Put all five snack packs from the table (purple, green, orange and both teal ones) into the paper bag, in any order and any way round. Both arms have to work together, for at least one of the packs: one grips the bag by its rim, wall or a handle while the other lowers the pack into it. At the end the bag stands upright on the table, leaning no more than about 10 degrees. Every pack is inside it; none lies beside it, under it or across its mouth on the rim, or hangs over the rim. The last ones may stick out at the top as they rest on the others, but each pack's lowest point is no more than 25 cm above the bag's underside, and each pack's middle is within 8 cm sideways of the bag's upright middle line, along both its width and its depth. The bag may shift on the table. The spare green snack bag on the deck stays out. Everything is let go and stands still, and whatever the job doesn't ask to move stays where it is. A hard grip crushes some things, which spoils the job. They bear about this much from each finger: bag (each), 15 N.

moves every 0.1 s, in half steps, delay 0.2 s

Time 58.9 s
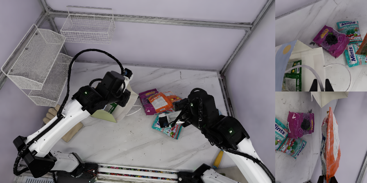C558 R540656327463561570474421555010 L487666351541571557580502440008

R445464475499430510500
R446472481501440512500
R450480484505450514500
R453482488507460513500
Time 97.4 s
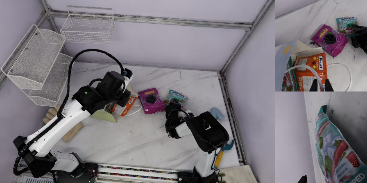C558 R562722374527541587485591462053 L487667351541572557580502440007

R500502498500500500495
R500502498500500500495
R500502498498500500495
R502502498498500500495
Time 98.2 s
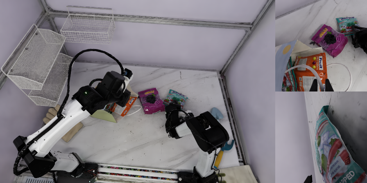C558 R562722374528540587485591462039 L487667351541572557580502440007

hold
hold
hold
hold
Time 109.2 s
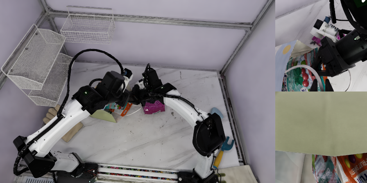C558 R484684358419559507554578469009 L486667351540572557580503440007

R493522509495502494519
R497518506495502494512
R498516504495502494500
R498516504497502494500
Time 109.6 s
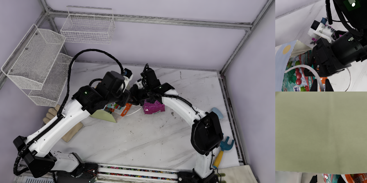C558 R482685359419559507554578469027 L486667351540572557580503440007

R498516504497502494500
R498516502495500494500
R500514500495500494500
R502510498
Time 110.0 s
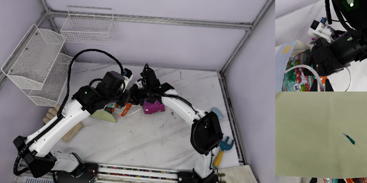C558 R482686360420559508554578469027 L486667351540572557580503440007

R504508496
R502504498
hold
hold
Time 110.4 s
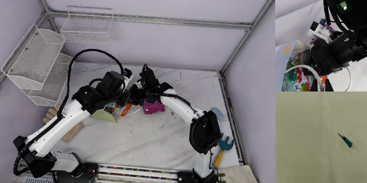C558 R482687360421561507556576468027 L486667351540572557580503440007

R523484492
R545466484
R570442471
R588418456
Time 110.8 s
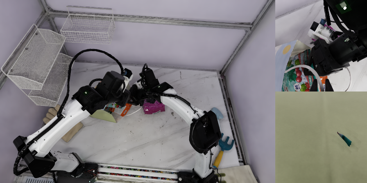C558 R482687359421562506557576468027 L487667351540572557580503440007

R601406440504502502500
R597408425506500499500
R586436414513504493500
R576460415519508486500
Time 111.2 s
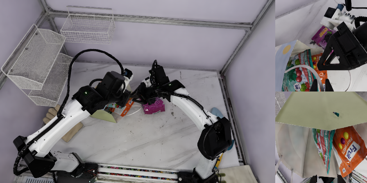C558 R496674354422562510557576468027 L487667351540572557580503440007

R557488441513510487500
R550504459521516484514
R545520466528520481514
R547532466536522481519
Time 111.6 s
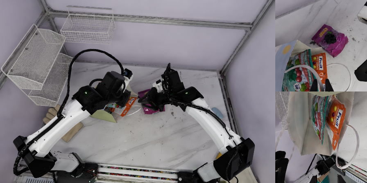C558 R505668344426565518559576472034 L487667351540572557580503440007

R546518478549524483512
R541514504555524489520
R536520519560524492514
R523510528576488475508
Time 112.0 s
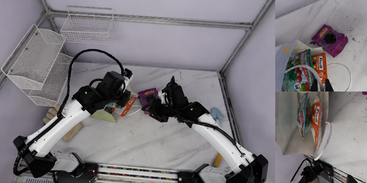C558 R511675335435569531566572477055 L487667351540572557580503440007

R513492529594454455500
R503470528609426440500
R501474516616412429500
R501480508615406423500
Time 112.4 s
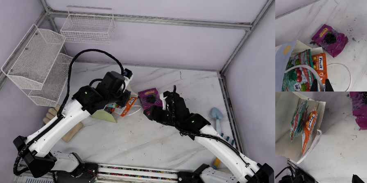C558 R513680335441565548579560514066 L487667351540572557580503440007

R503484506617402419500
R502486502617400419500
R502486502617398417500
R502488500617398417500
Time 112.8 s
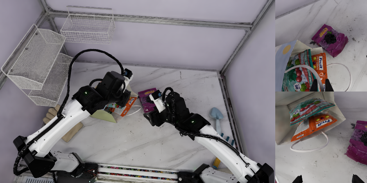C558 R513681334441562552570507571066 L487667351540572557580503440007

R502488500615400417500
R507512511598432433513
R510536523582462452513
R515558533567488466518
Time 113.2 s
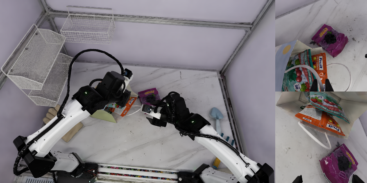C558 R514683333439559553527453584069 L487667351540572557580503440007

R516556545562502474511
R519544552560512480509
R521542554559516483500
R516520543545514490500
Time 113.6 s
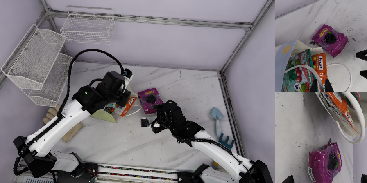C558 R518698336446557562504428569089 L487667351540572557580503440007

R523516536543516490500
R527516536545520490500
R524516526535516493500
R528524522529518491500
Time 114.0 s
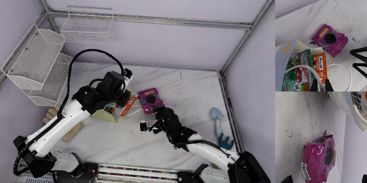C558 R521708341455549574498416554092 L487667351540572557580503440007

R528510522530516495500
R528512518530516497500
R523508512522512498500
R517500512520510502500
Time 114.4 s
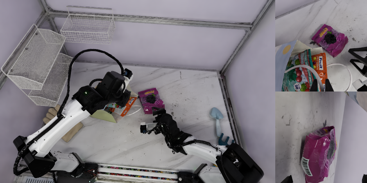C558 R526718344465544583492411545092 L487667351540572557580503440007

R511492513518508504500
R511502509516508505500
R513506505512506503500
R513504505512506503500
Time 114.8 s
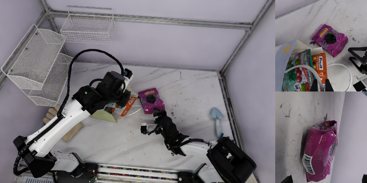C558 R527720346469541586492409540092 L487667351540572557580503440007

R513500505513506505500
R513502505511506505500
R512502503510506503500
R512496501509504505500
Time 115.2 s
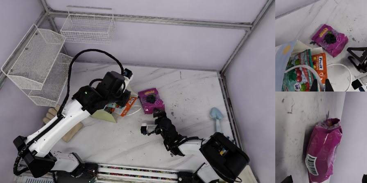C558 R528723347471539587490408538092 L487667351540572557580503440007

R512492499509504505500
R510490497507504505500
R510492499505504506500
R510494497504504504500
